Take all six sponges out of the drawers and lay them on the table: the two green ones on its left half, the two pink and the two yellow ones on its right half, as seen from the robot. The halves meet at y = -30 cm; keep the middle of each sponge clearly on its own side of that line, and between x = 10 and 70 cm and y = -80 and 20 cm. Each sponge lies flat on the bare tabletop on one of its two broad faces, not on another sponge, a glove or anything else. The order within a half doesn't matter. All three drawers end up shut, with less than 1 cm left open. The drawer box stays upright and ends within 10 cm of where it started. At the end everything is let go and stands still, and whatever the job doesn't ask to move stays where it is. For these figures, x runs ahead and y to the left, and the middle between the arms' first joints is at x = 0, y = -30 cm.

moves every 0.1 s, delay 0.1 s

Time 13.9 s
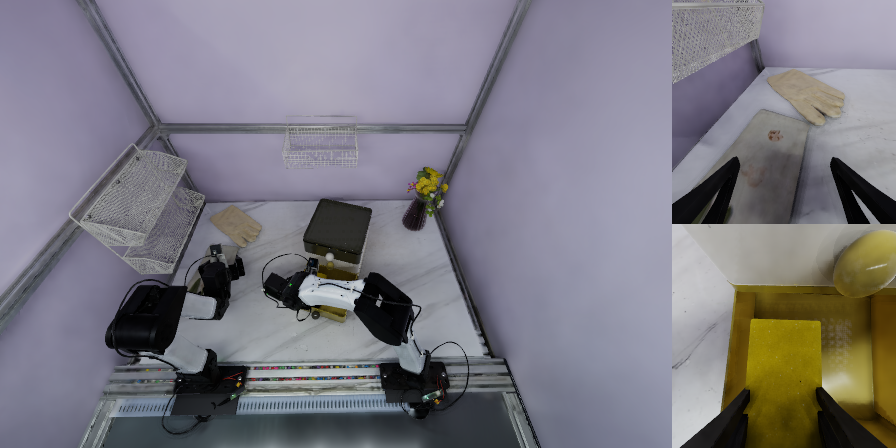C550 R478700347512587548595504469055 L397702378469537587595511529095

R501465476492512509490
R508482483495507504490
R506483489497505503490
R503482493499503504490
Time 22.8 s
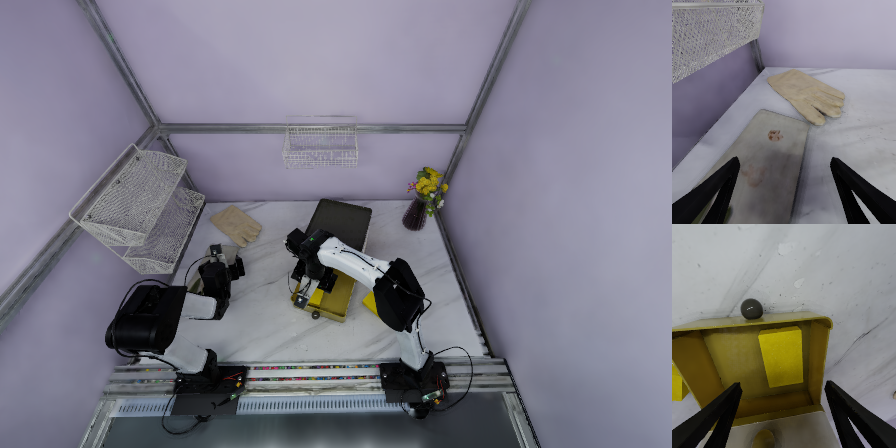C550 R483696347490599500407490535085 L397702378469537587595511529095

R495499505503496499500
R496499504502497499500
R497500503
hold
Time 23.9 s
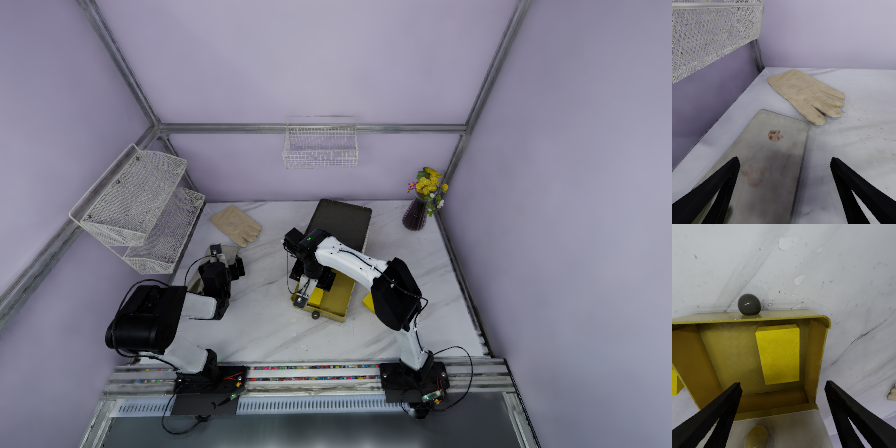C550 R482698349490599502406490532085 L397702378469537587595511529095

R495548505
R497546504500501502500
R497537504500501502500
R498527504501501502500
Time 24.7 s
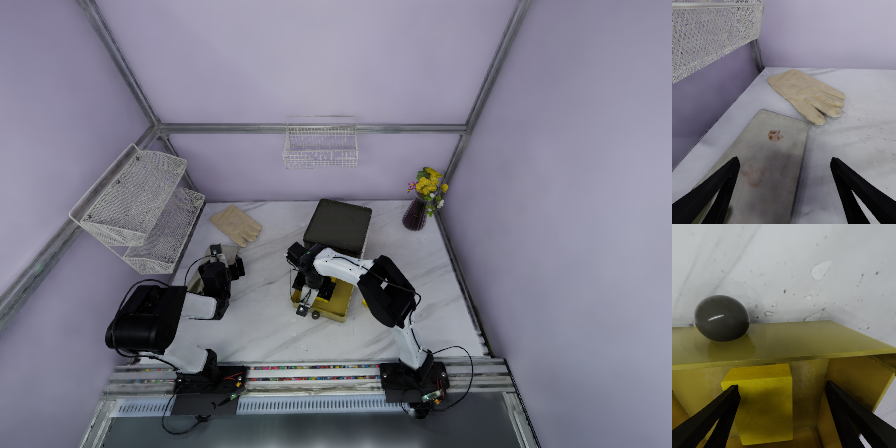C550 R482713348492600501406492532085 L397702378469537587595511529095

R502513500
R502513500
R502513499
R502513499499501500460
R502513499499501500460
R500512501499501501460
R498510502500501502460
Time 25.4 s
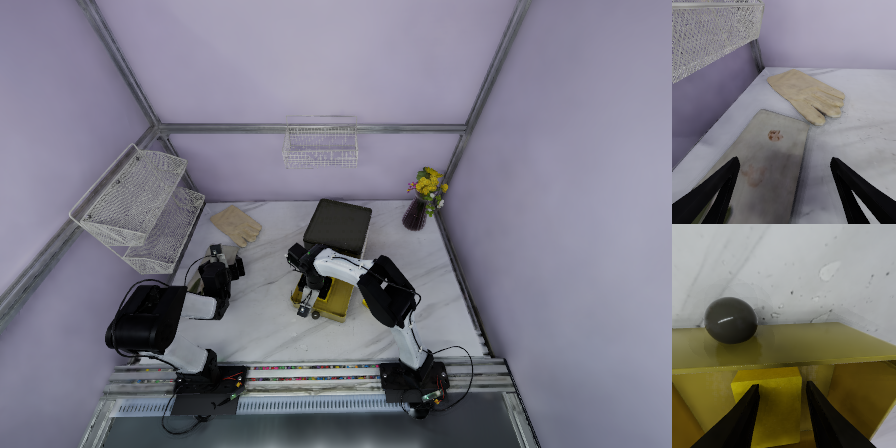C550 R484714347494600500406495532027 L397702378469537587595511529095

R495510503500500503462
R495509502500500503484
R495508502
R495508502
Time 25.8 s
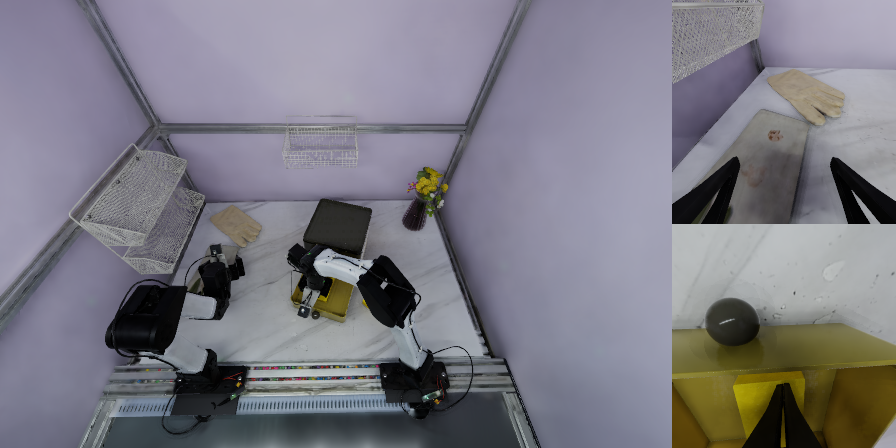C550 R484714347494600499406494532000 L397702378469537587595511529095

R495508502
R499498498498500501500
R503488493496500500500
R503471485492501500500
R502455478488502501500
R499443472485503503500
R499438467482504504500
R499447474486503505500
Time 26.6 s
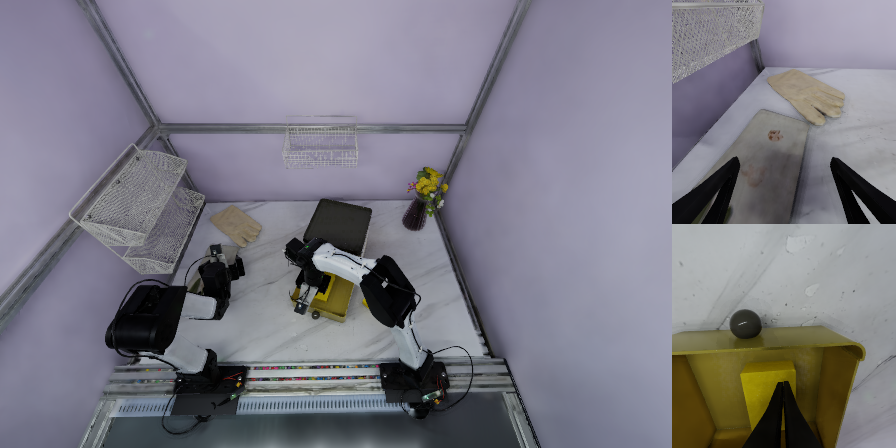C550 R481704344491599491406495534000 L397702378469537587595511529095

R498455482491502506500
R501468487495502504500
R503474490497502503500
R504477491498502502500
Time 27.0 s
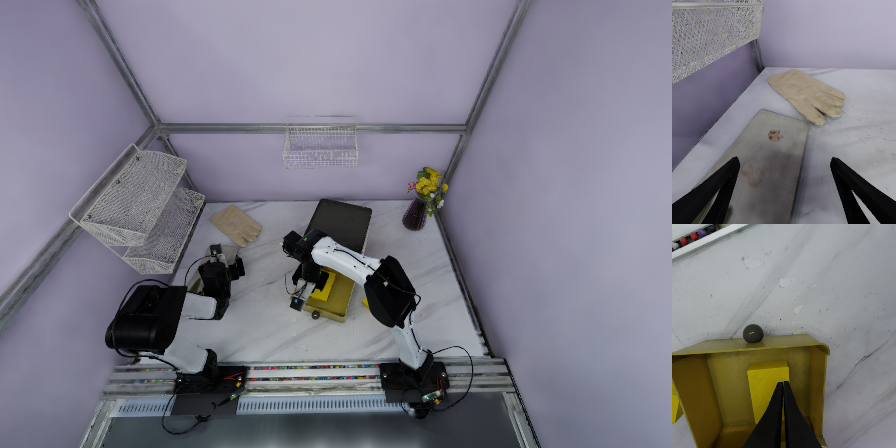C550 R480698341488598484407494535000 L397702378469537587595511529095

R504478493
R503478494
R503478494
R502480495
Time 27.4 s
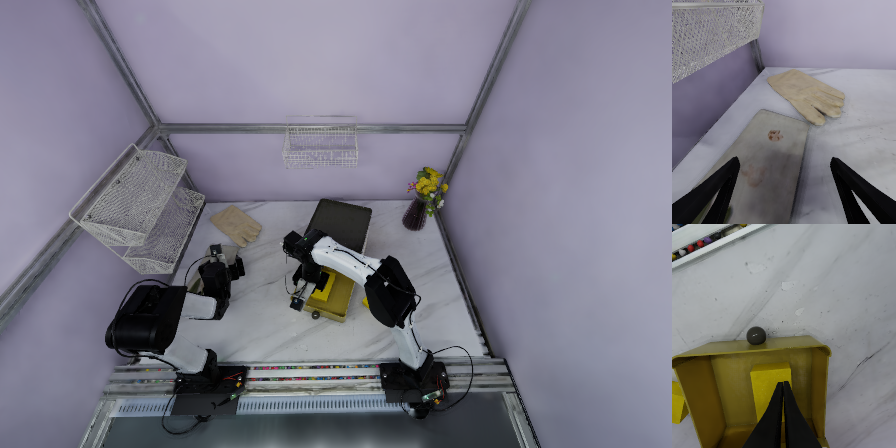C550 R480697341487598483407494536000 L397702378469537587595511529095

R502485497
R501493498
hold
R500504500
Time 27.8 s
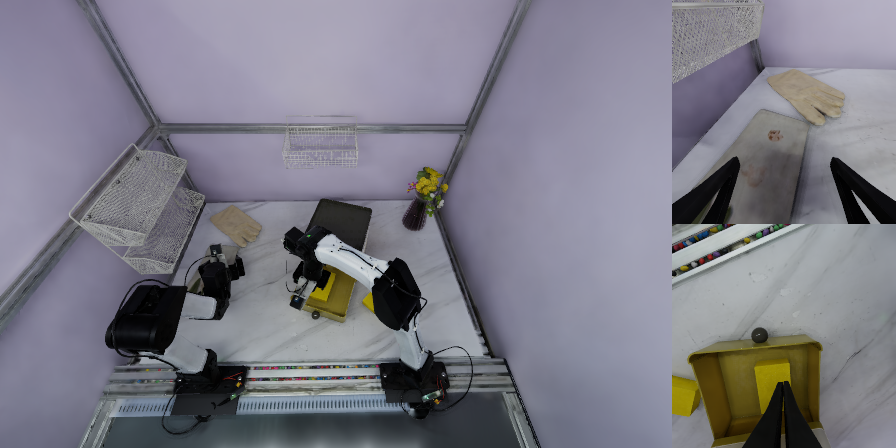C550 R481692340485598484407492537000 L397702378469537587595511529095

R500504501
R500504501
R500504501
R499503501
R499503500
R499503500
R500503501
R500503501
R500503501
R500503500
R500503501
R500503501
R500503501
R500503500
R500502500
hold
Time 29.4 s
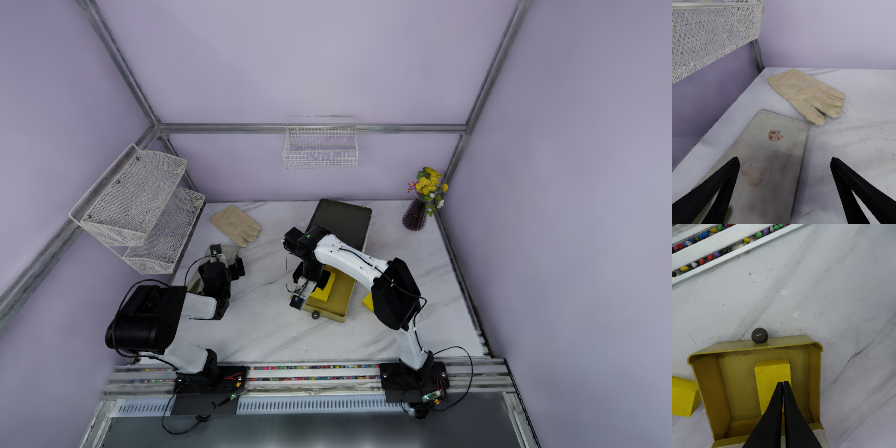C550 R480692340485598484407492537000 L397702378469537587595511529095

hold
R513506511506498491540
R526510522512497483540
R528511526513497482540
R524508525511497484540
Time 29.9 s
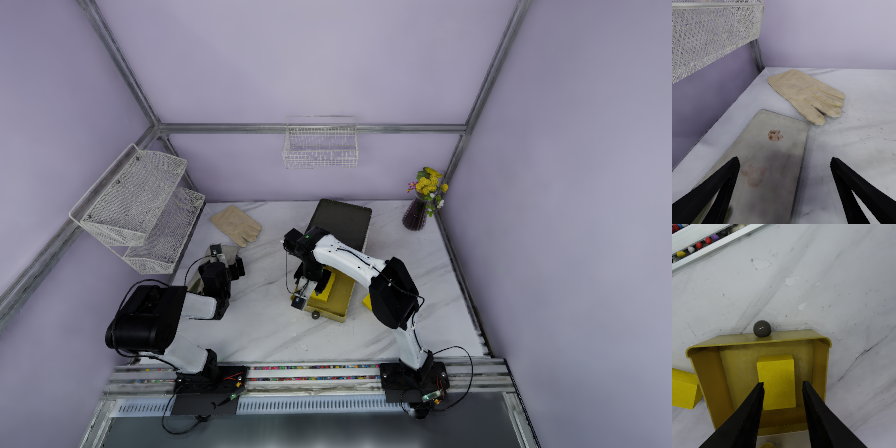C550 R485697344497600491406500535055 L397702378469537587595511529095

R516501518508498490540
R511497512505499494526
R508494507503499496510
R506493504502499497500
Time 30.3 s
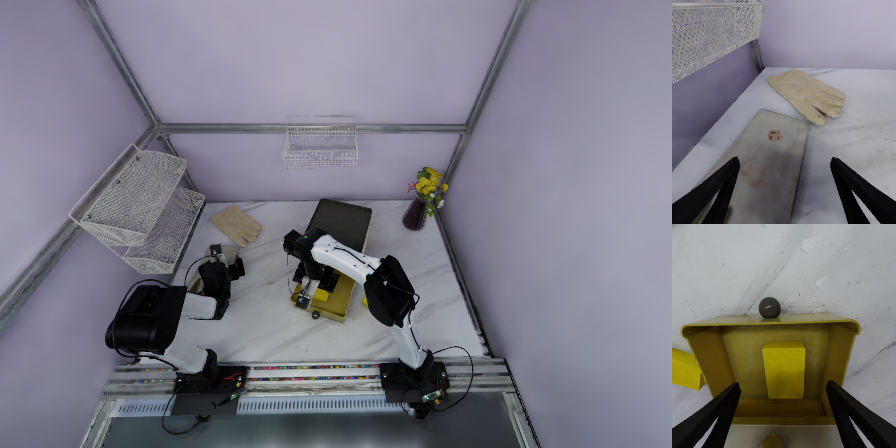C550 R487698347502600495406504534091 L397702378469537587595511529095

R505493504
R505494503
R504496502
R504498501
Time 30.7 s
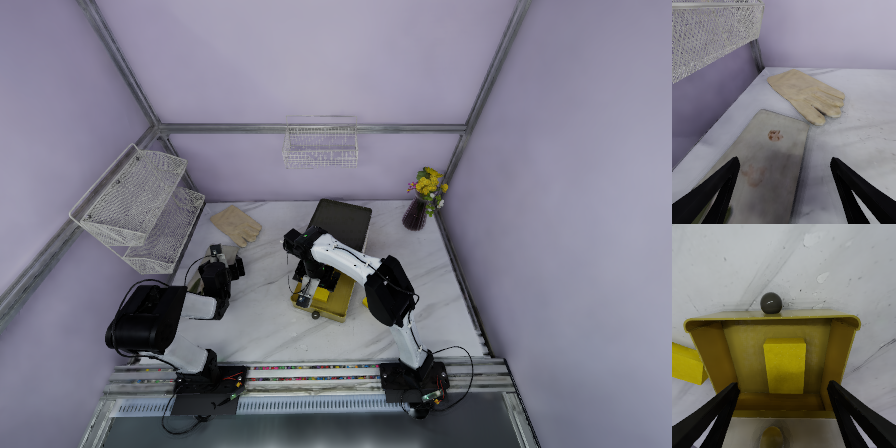C550 R488697348504600496406505533091 L397702378469537587595511529095

R502499500
hold
hold
hold
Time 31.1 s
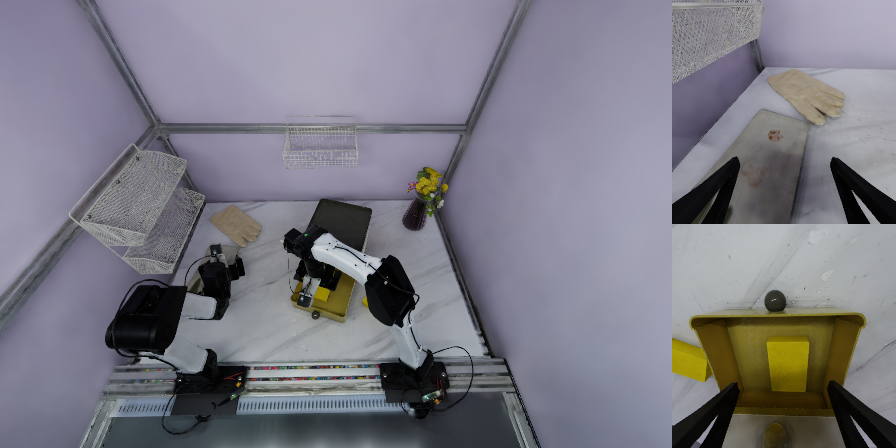C550 R488697348504600496406505533091 L397702378469537587595511529095

hold
R496510504501500502500
R493521508503500503500
R492536509502500503500
R493548509
R494545508501500501500
R495537506501500501500
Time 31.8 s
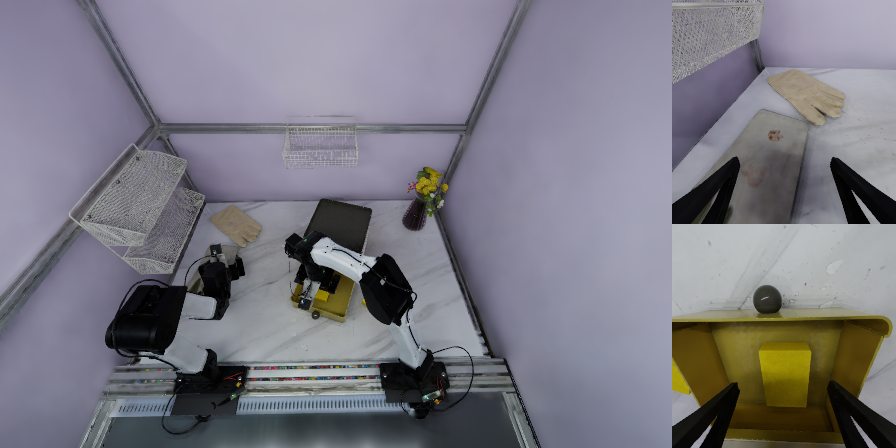C550 R488708349506600495406507533091 L397702378469537587595511529095

R497527503501500501500
R501523500500500500500
R502517499
R501512500
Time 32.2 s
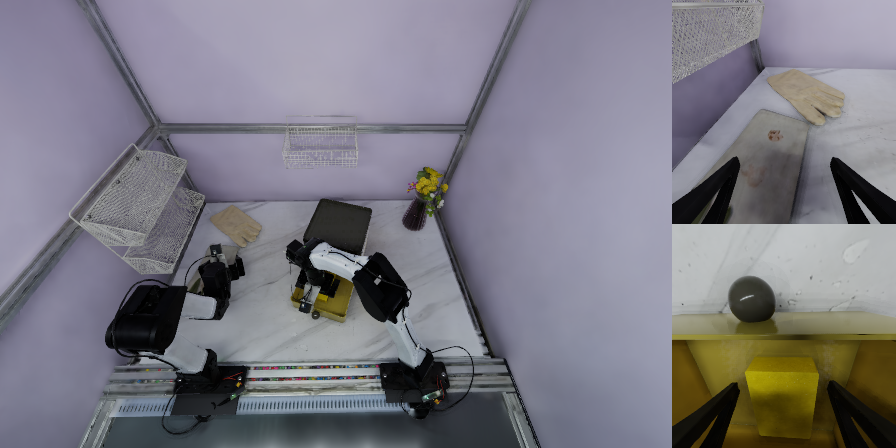C550 R488714349506600495406508533091 L397702378469537587595511529095

R500507501
R500505500
R500505500
R500505500
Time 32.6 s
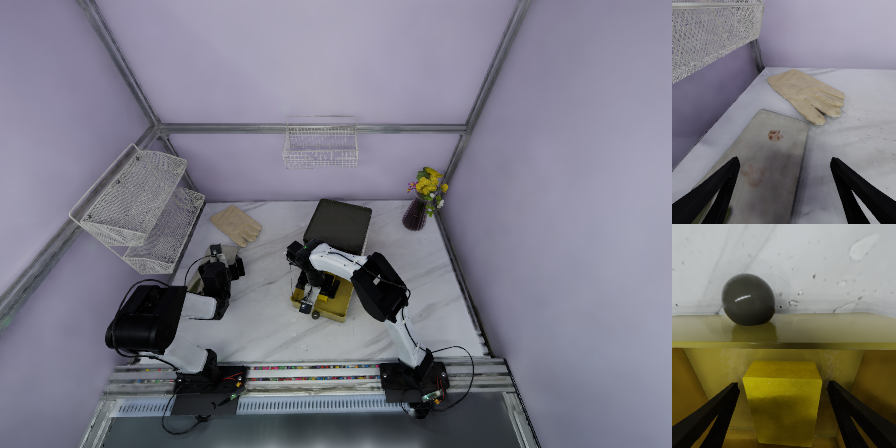C550 R488715349506600495406507533091 L397702378469537587595511529095

R501505500500500500460
R501503500500500500460
R501502500500500500460
R500501500500500500460
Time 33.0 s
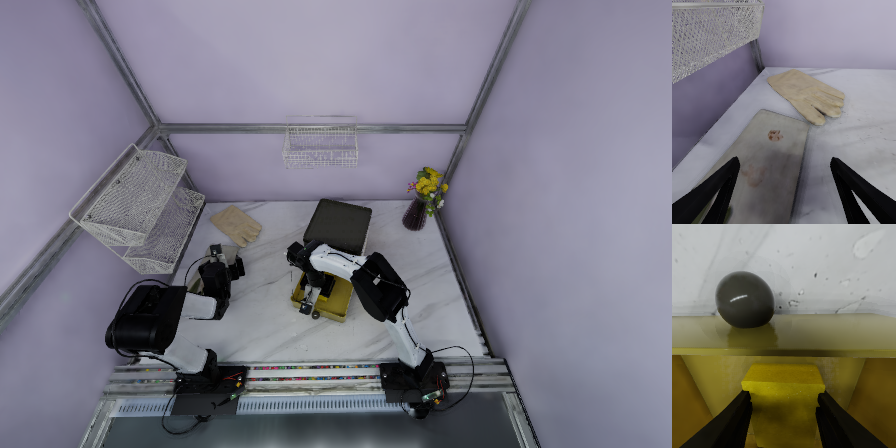C550 R488716349506600495406507533056 L397702378469537587595511529095

R500501500500500500460
R500500500500500500460
R501490490498501499490
R503479479496502499490
R501462466492503501490
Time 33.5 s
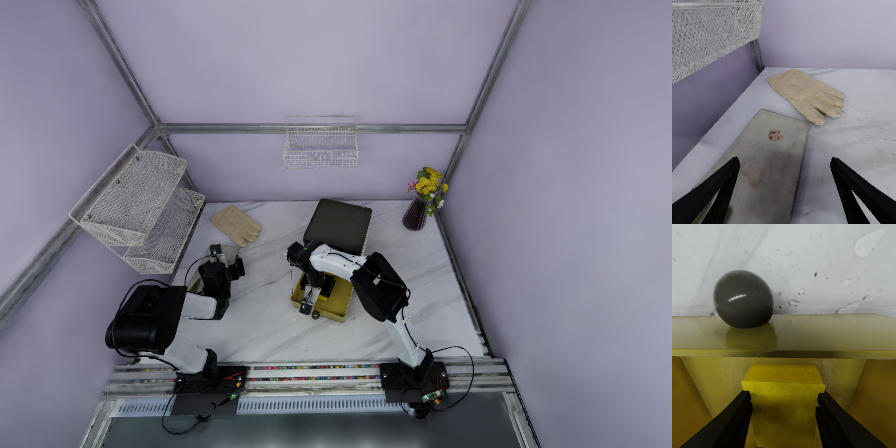C550 R489716348507600494406509534056 L397702378469537587595511529095

R498445455488503504490
R489430453483503511490
R483422457479504517490
R482434476483505517490
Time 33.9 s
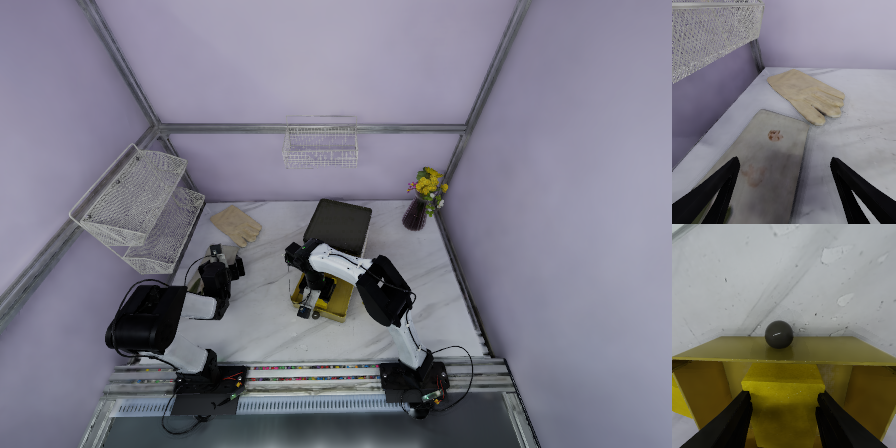C550 R486703339501598483406507533056 L397702378469537587595511529095

R485449489488504515490
R492467494493503509490
R496478493495502506490
R498485490496500503490
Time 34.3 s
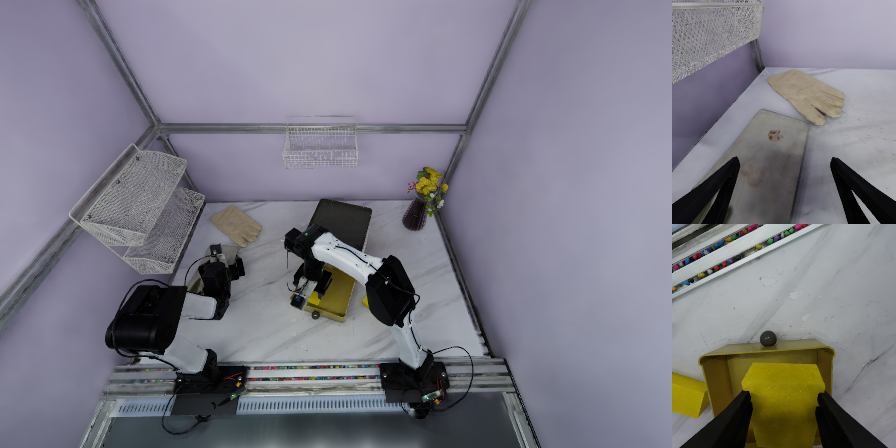C550 R482694338490596476407500537056 L397702378469537587595511529095

R498486491497500503490
R498487492497500503490
R497487493498500503490
R497487494499500503490
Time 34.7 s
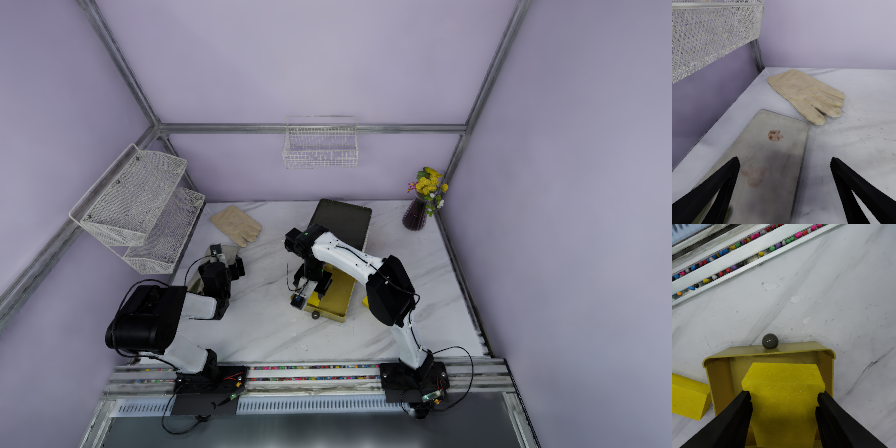C550 R482693337490596473407500537056 L397702378469537587595511529095

R498489496
R499492498
R500493499
R500495500
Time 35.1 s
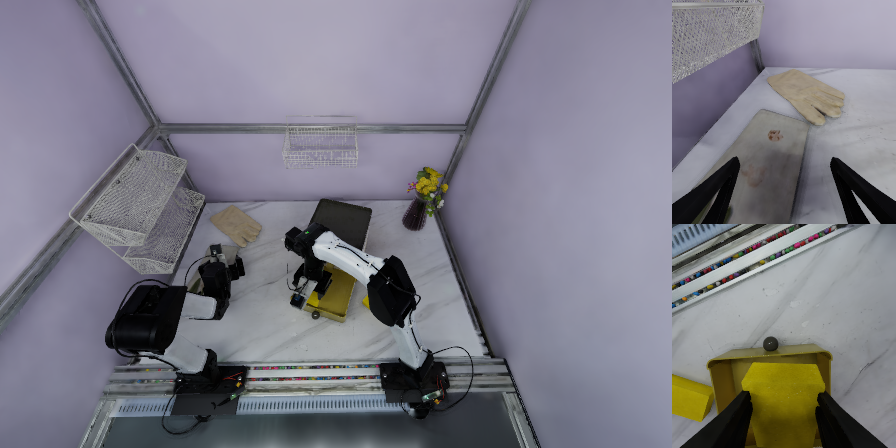C550 R482691336488595473407499537056 L397702378469537587595511529095

R500498501
hold
hold
hold
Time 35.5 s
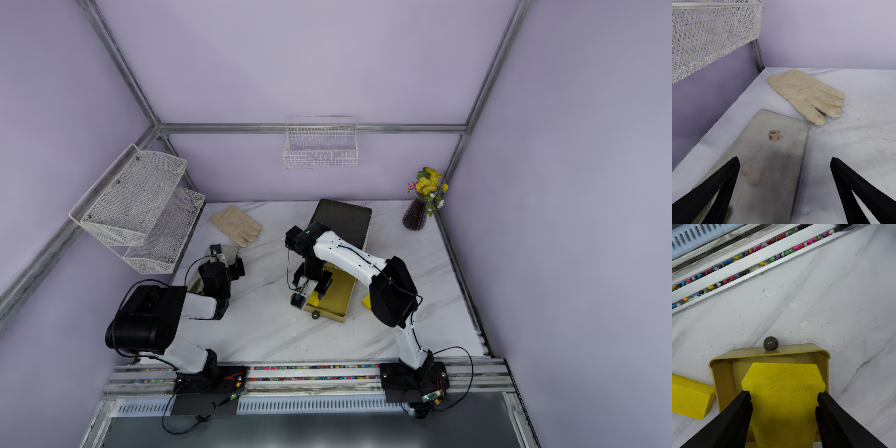C550 R482690336487596473407498538056 L397702378469537587595511529095

R507500500501508500490
R514499499502515500490
R534500495503525501490
R549501496504532502490
R563506500505536503490
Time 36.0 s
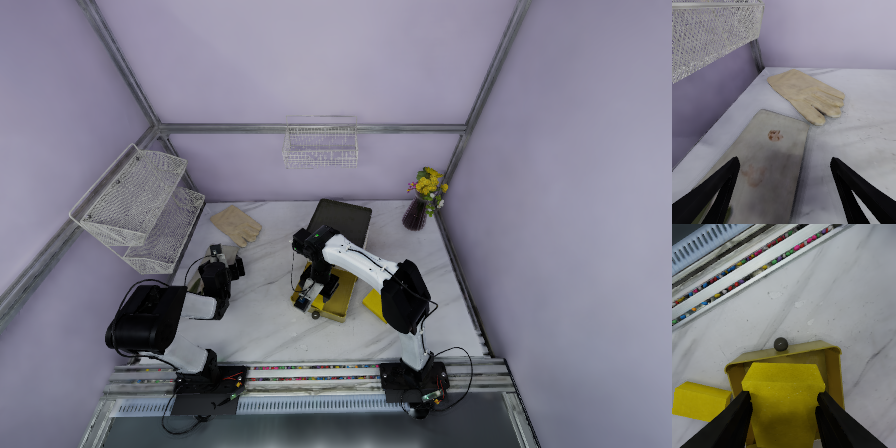C550 R496689332482596478418498557056 L397702378469537587595511529095

R567510506506537503490
R569517513506538502490
R570522519505539500490
R568526526503541497490
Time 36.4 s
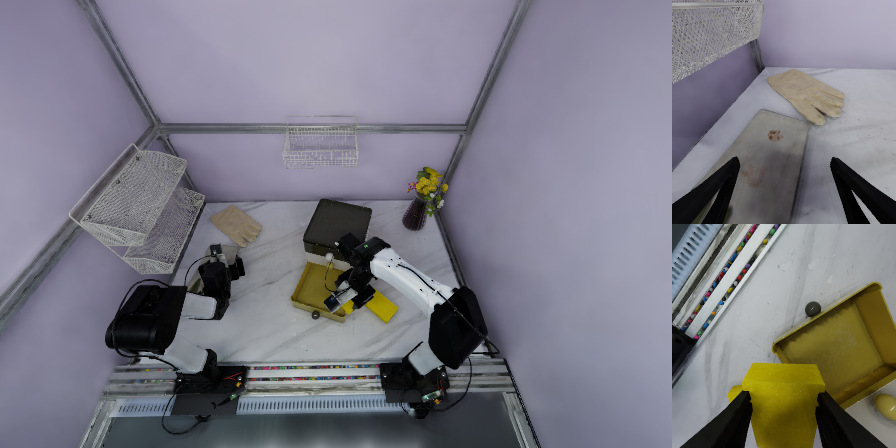C550 R520691333473596490448494586056 L397702378469537587595511529095

R567527531502543494490
R564529535501545492490
R563530538500547490490
R559531540499549489490
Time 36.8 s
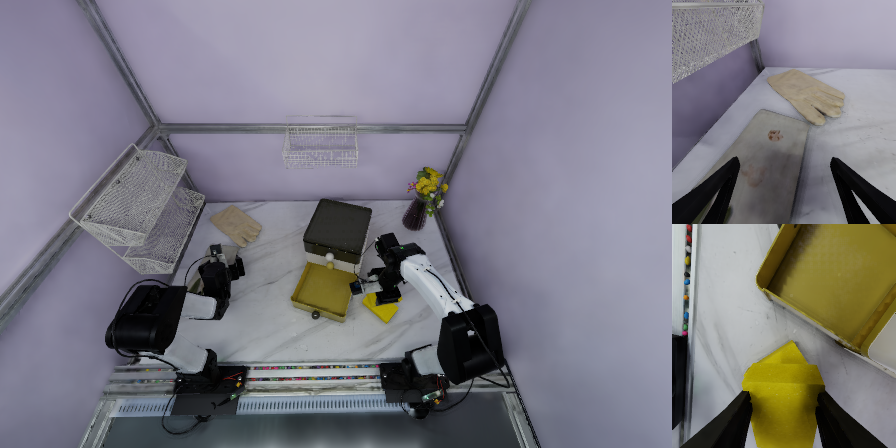C550 R541698342478597502494496600056 L397702378469537587595511529095

R557534542497551488490
R552539542495552488490
R549540543495552487490
R538535540497543488490
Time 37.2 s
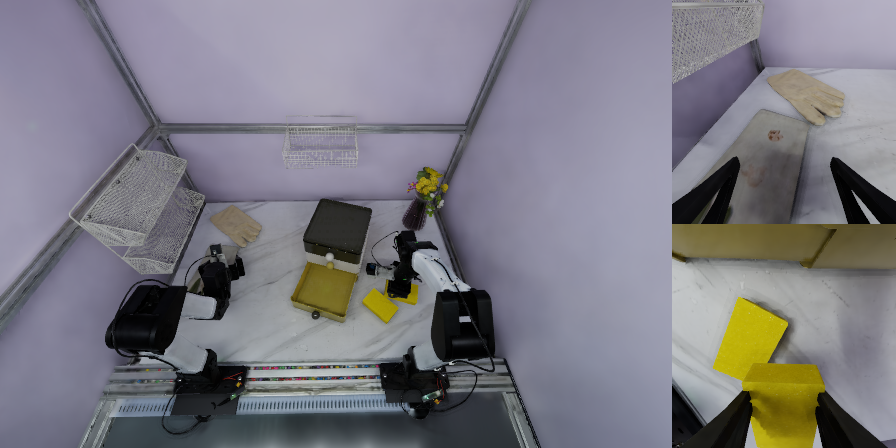C550 R556708352489599502542503591056 L397702378469537587595511529095

R529530537499534490490
R518527524500522493490
R512527514499514495490
R509521508499508496490
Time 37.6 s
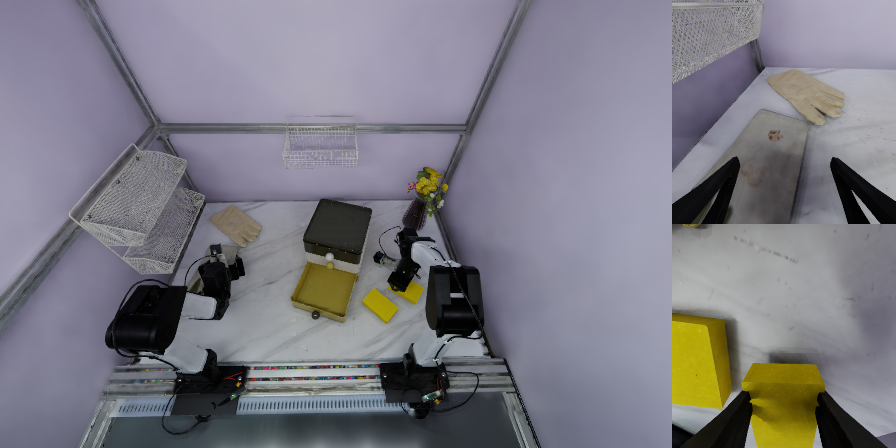C550 R560714358495600502560502580056 L397702378469537587595511529095

R507517505499505497490
R507513503499503497490
R506512502499502497490
R506512502499502497536
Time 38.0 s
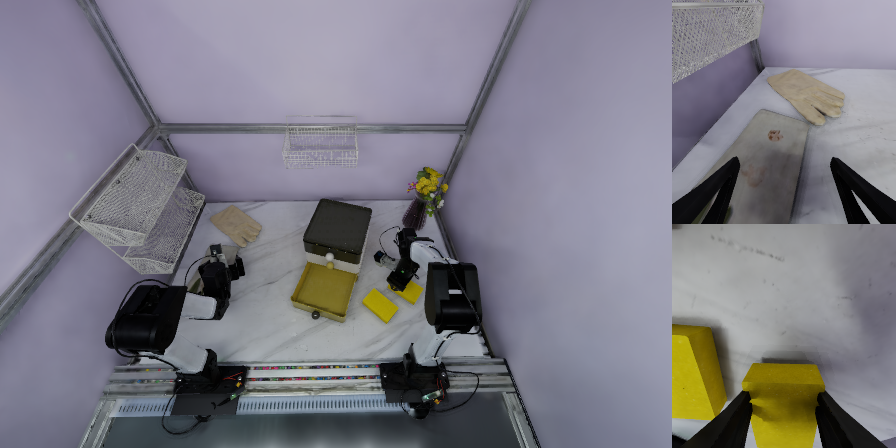C550 R560715359495600502562502578058 L397702378469537587595511529095

R507512502499502497536
R506510501499501498530
R504507500
R502504498
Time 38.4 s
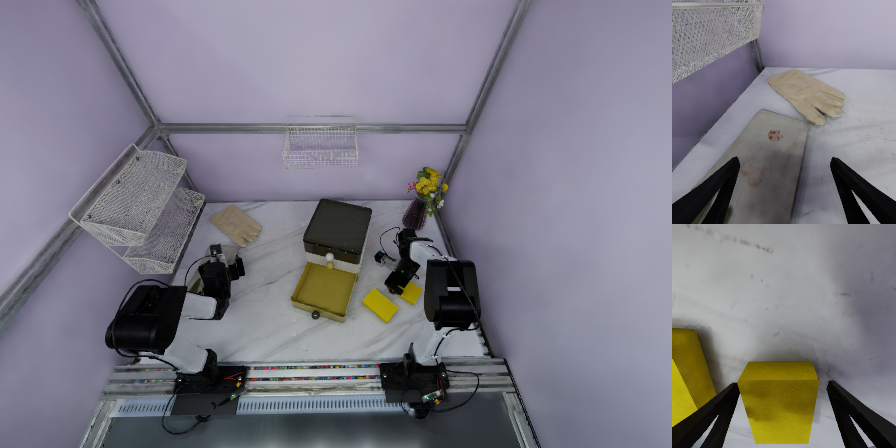C550 R561717360497600502563500577090 L397702378469537587595511529095

R500503498
R499502498
hold
hold
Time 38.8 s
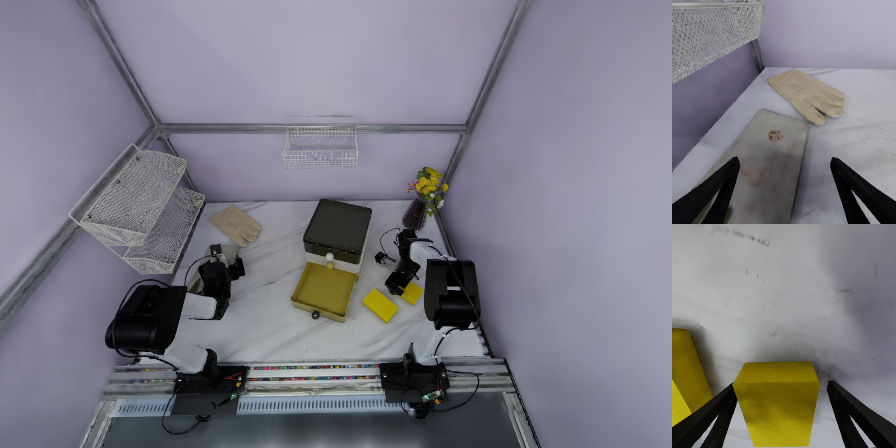C550 R562718359498600501563501577090 L397702378469537587595511529095

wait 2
R499487493497500500500
R499473488495500500500
R497460488498505501500
R495448493503509502500
R481447485511519505475
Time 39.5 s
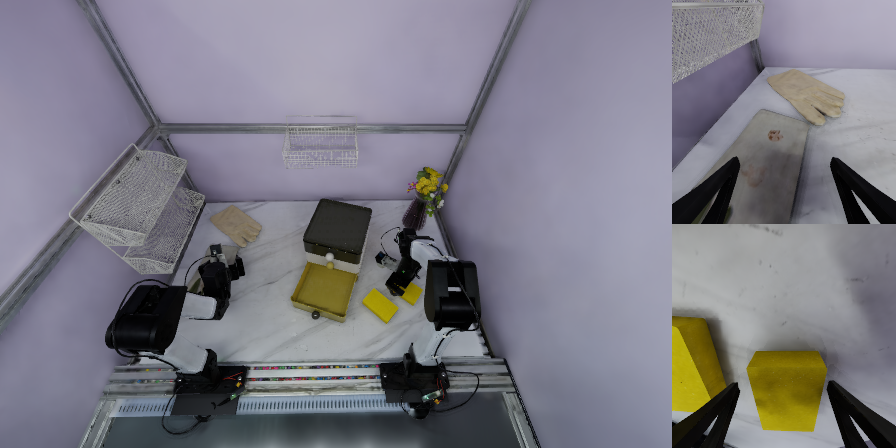C550 R561712356498600498566503575090 L397702378469537587595511529095

R468452474516527507475
R455464460517531508487
R450474454516533509500
R451481461516534508500
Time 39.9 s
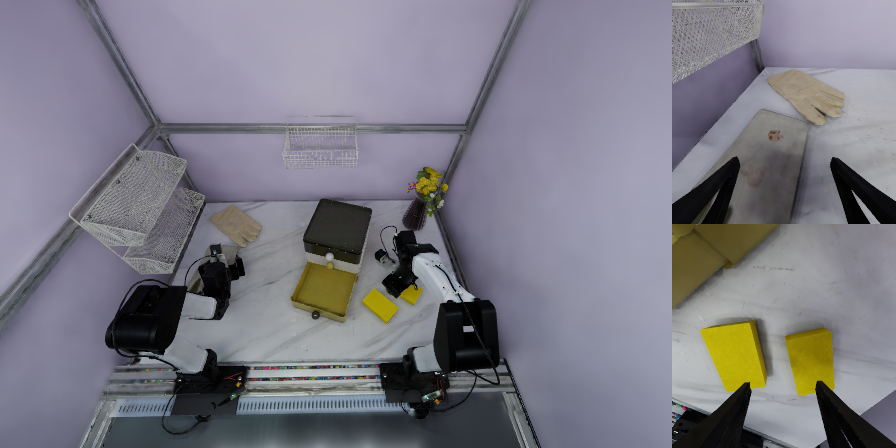C550 R550700345495599515580495560066 L397702378469537587595511529095

R455486467516535507500
R457489475517535507500
R459491480517535508500
R458492484518535509500
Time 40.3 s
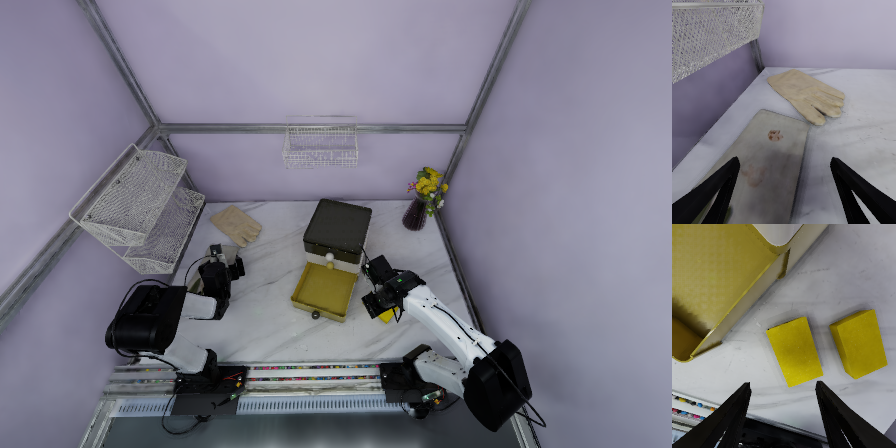C550 R531698329496596529592492539066 L397702378469537587595511529095

R457492487519535510500
R453495488520535510500
R451499490520536510500
R445499493521536511500
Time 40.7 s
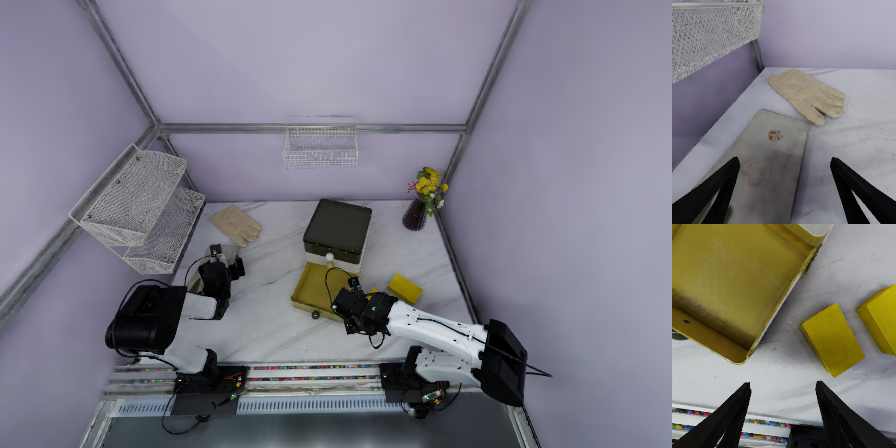C550 R516702320504591541598488517066 L397702378469537587595511529095

R438497495523536513500
R433500499524536514500
R432505500524535512500
R442508510521531509500
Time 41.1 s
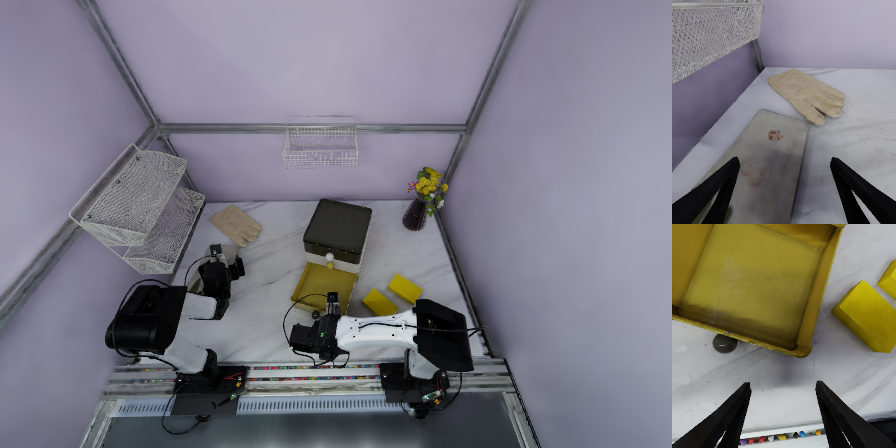C550 R496707316512584553599492491066 L397702378469537587595511529095

R452508518518526506500
R474500533513514504500
R489494544510504502500
R504487551513500500500
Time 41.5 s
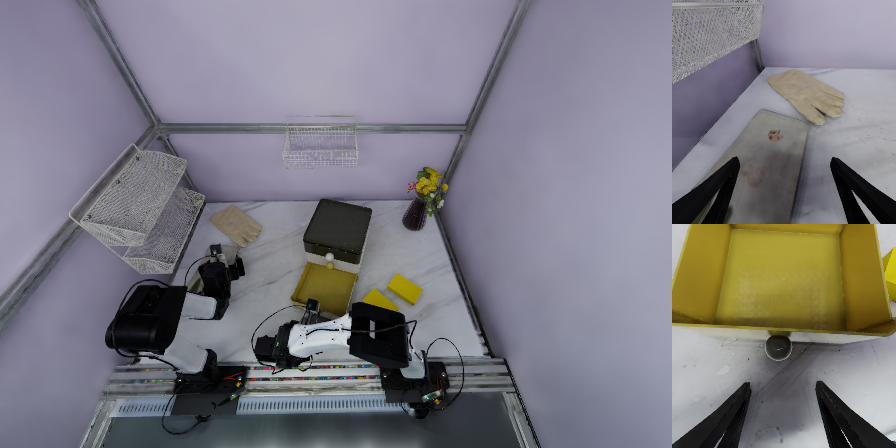C550 R484713322519579558596498472066 L397702378469537587595511529095

R507485551518499498500
R508481556528498496500
R507477563536498494500
R510477572541498493500
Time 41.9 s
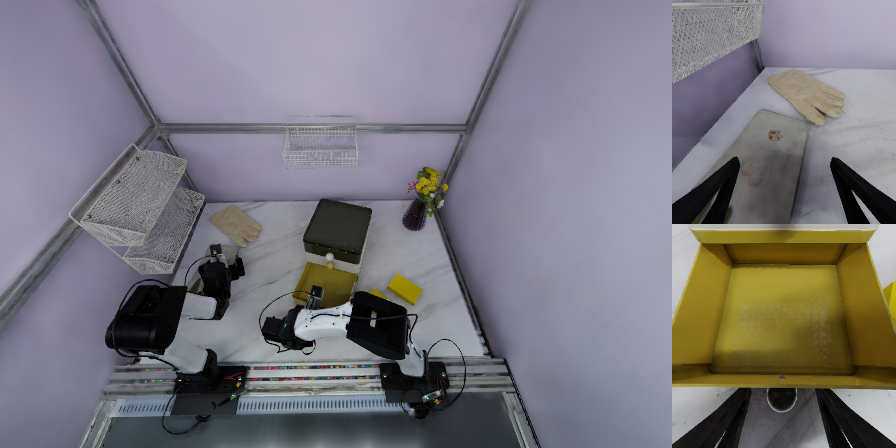C550 R487712336521569569596499471066 L397702378469537587595511529095

R511478577543499491500
R511482572537500492500
R507483565532500494500
R504485551523500496500
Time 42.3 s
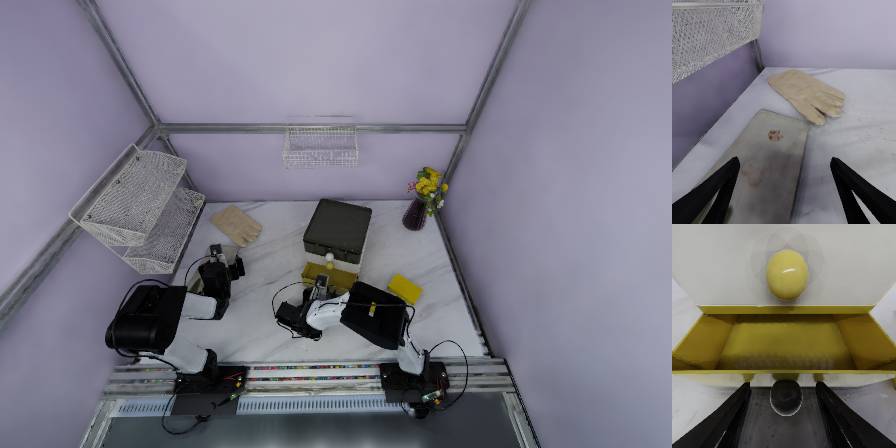C550 R494713356526543586596498473066 L397702378469537587595511529095

R503488541516500498500
R505491530510501499500
R509494524507502499500
R507494516505503499500
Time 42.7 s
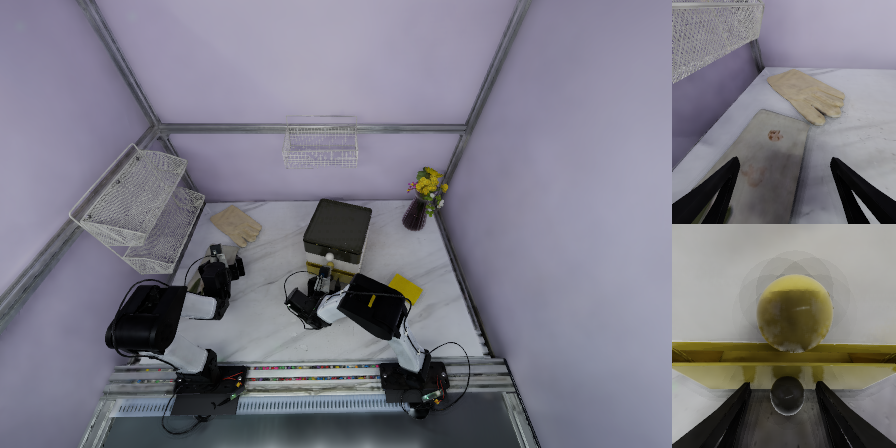C550 R497714366526535590596497473066 L397702378469537587595511529095

R503494510504502500500
R499493505504501501500
R499492505504502501500
R499493505504502502500
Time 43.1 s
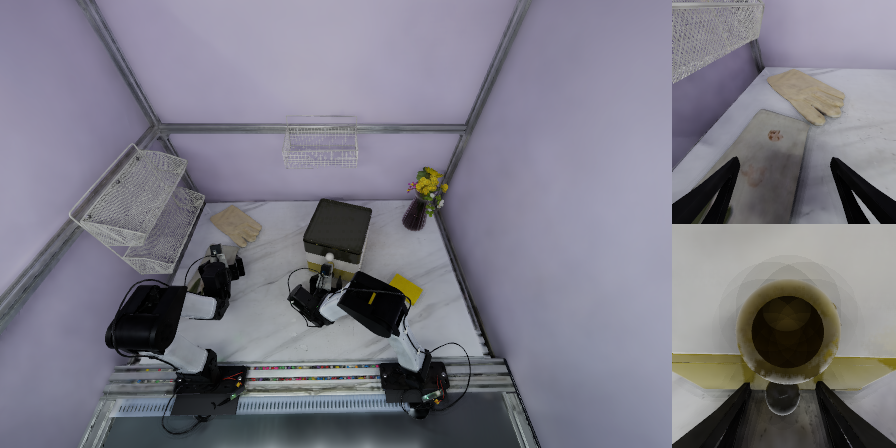C550 R498714367527535590596496473066 L397702378469537587595511529095

R499493505504502502500
R499493505504502502500
R500493505504502502500
R500493494503502501488
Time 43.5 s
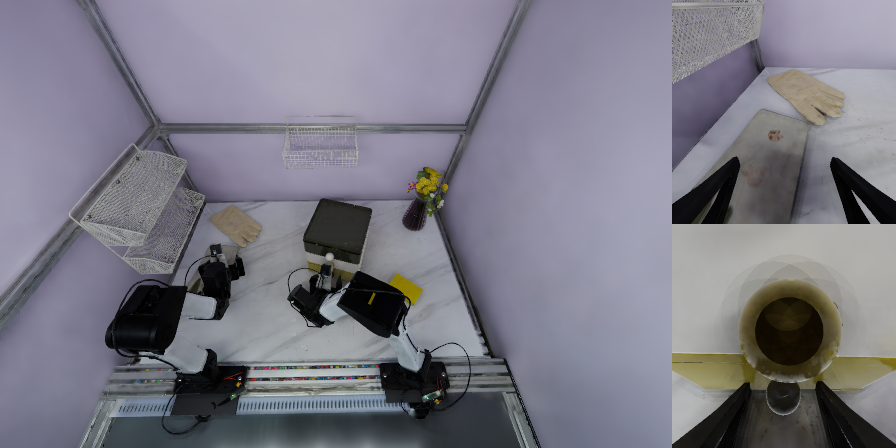C550 R498714368527534590596496473063 L397702378469537587595511529095

R500494484502502500488
R498487472499499499493
R494479463496496498500
R492461469495492498500
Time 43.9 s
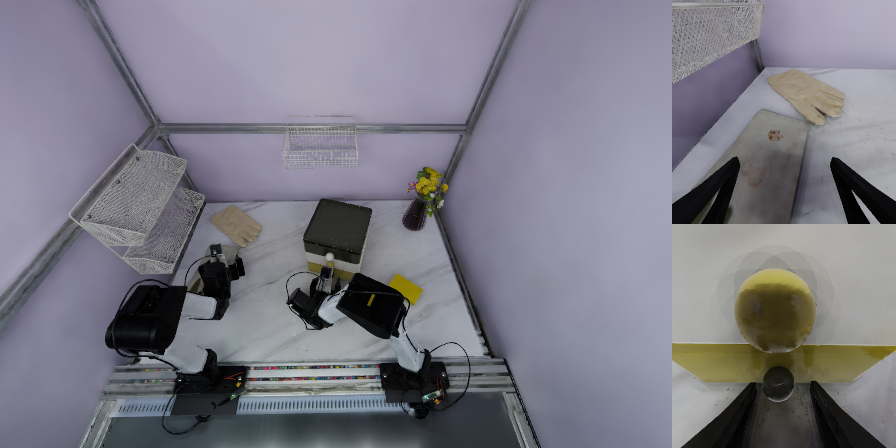C550 R497712361526534590597494475054 L397702378469537587595511529095

R493446479495491499500
R495448491497494502500
R497458496498496503500
R497478496497497501500
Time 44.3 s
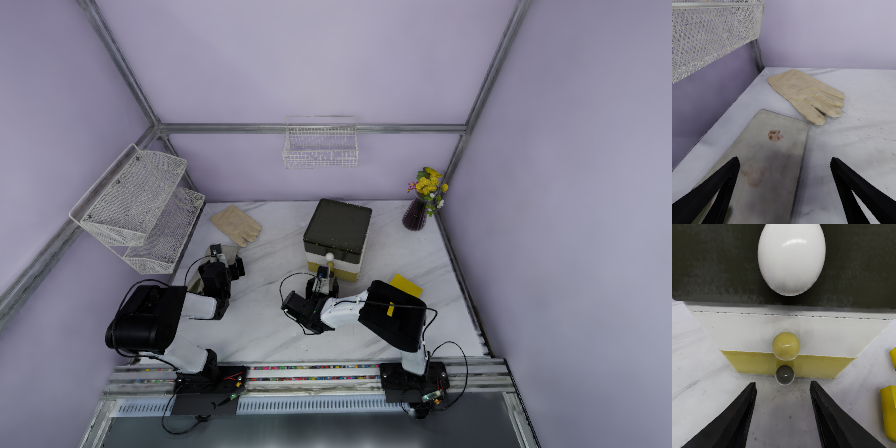C550 R494697359520534592598499479054 L397702378469537587595511529095

R499491495497497499500
R499495495497497499500
R498495495497497500500
R498495495497497500500
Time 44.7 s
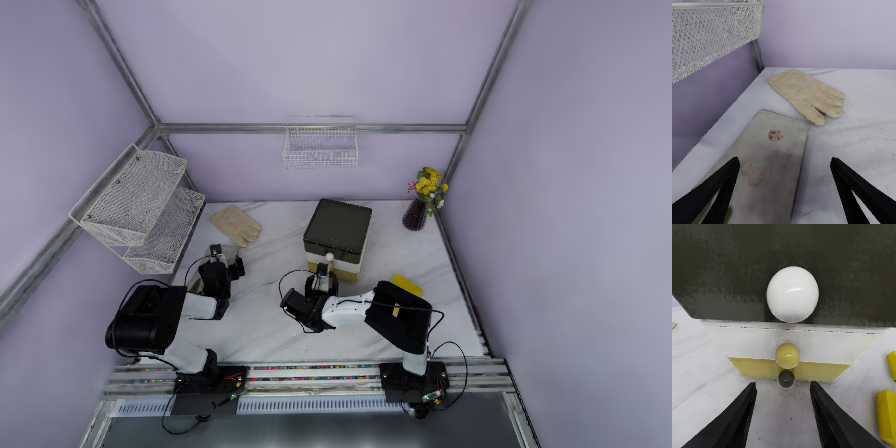C550 R494696359520534592598498479054 L397702378469537587595511529095

R498495495497497500500
R499495496498498501500
R500497498
hold
